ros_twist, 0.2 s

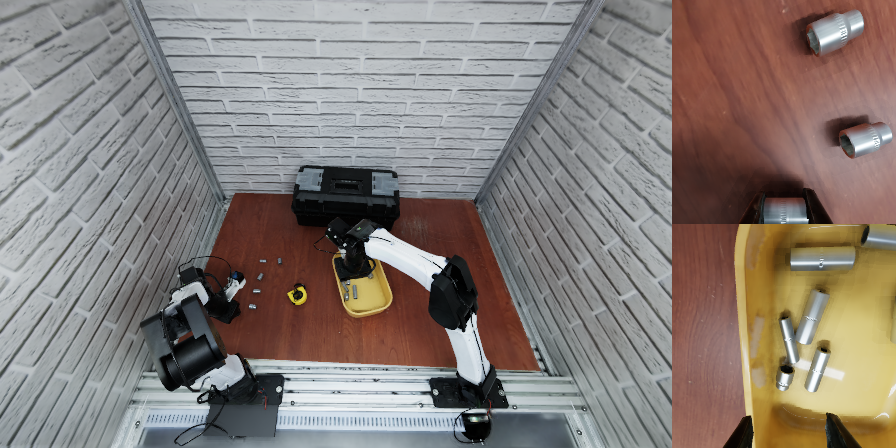R 304 22 104, 4 9 -100, 28 -96 -8, 42. L 219 396 17, 22 -18 -96, -38 -92 8, 23. Camera -113 66 891, 63 0 -78, 1 -100 1

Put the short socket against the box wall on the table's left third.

right_twist: {linear: {x: 0.002, y: -0.002, z: -0.001}, angular: {x: 0.00, y: 0.00, z: 0.00}}
right_gripper: {position: 0.042}
left_twist: {linear: {x: 0.001, y: 0.002, z: -0.014}, angular: {x: 0.01, y: 0.00, z: 0.00}}
left_gripper: {position: 0.013}
